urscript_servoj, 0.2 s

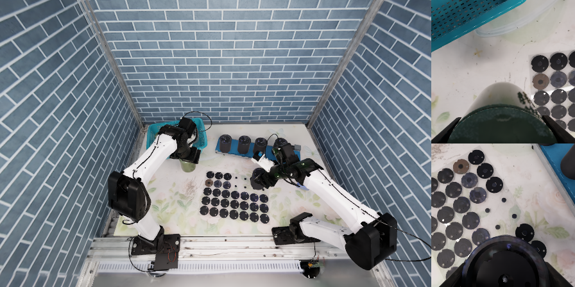R joints 20 59 48 -48 -15 -23, 228 -174 160, 36 41 -84, 74 -68 -2, 69. L joints -25 95 89 -69 -2 -7, 323 161 189, 24 -6 -97, -30 -95 -2, 78. Camera -154 53 883, 63 -3 -78, -6 -100 -1
servoj([0.3424, 1.0359, 0.8369, -0.8331, -0.2637, -0.4018]) # right
rq_move(59) # right
servoj([-0.4405, 1.6569, 1.5530, -1.2090, -0.0397, -0.1270]) # left
rq_move(35) # left

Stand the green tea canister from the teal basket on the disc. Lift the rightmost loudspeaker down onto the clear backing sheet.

servoj([0.4878, 1.0010, 0.8074, -0.7502, -0.1808, -0.2522]) # right
rq_move(90) # right
servoj([-0.5184, 1.5227, 1.4806, -1.2035, -0.0343, -0.1328]) # left
rq_move(67) # left
